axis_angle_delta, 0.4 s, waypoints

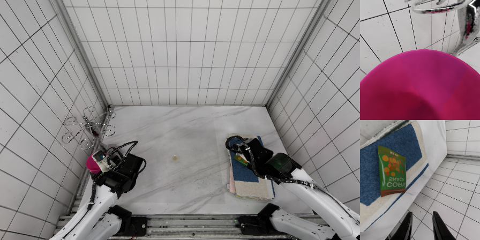R 236 -284 219, 65 -39 -65, 57 -32 76, 27. L 191 393 199, 49 80 -33, 83 -55 -10, 77. Camera -126 63 879, 65 -1 -76, -1 -100 0

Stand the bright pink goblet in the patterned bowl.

right position: 0.0 0.0 0.0; gripper: 2.8
left position: 0.0 2.2 -0.7; rotation: -0.19 0.34 0.92 3.8; gripper: 7.0
